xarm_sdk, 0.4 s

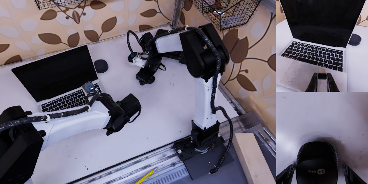R 390 -238 16, 18 15 -97, 64 -77 0, 83. L 276 42 129, 86 32 -41, 34 -94 -1, 13. Camera -117 3 715, 52 -20 -83, -36 -93 0
right.set_servo_cartesian([390.3, -237.9, 15.9, -179.9, -13.2, 39.6])
right.set_gripper_position(762)
left.set_servo_cartesian([275.8, 42.2, 129.2, -178.6, -66.0, 18.8])
left.set_gripper_position(117)

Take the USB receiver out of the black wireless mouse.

right.set_servo_cartesian([387.8, -239.4, 48.8, -179.9, -13.1, 39.7])
right.set_gripper_position(771)
left.set_servo_cartesian([295.8, 22.8, 125.6, -178.2, -67.1, 18.3])
left.set_gripper_position(85)
